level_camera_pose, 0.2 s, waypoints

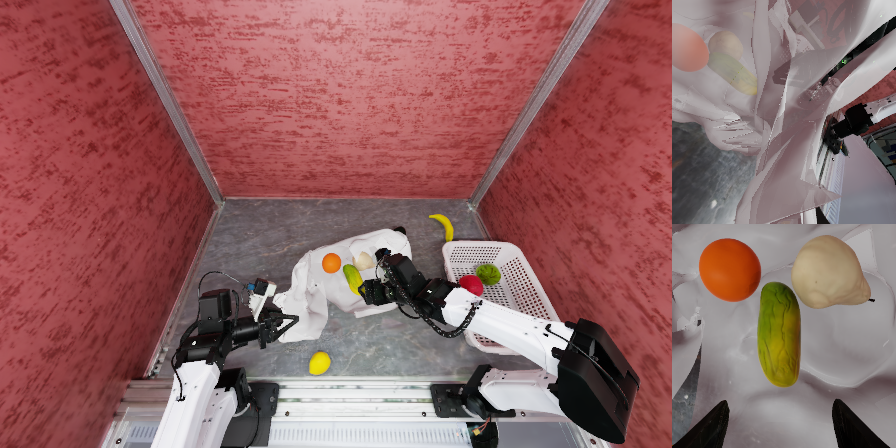R 112 693 319, -44 78 44, 89 32 32, 70. L -107 639 211, 90 28 32, 43 -65 -62, 15. Camera 799, 1 77 63, 100 -1 0
R528673330456578544589532532070 L473660303590528532543435438015

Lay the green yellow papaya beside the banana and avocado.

R527673333458576549590530531069 L473660303590528532543435438000
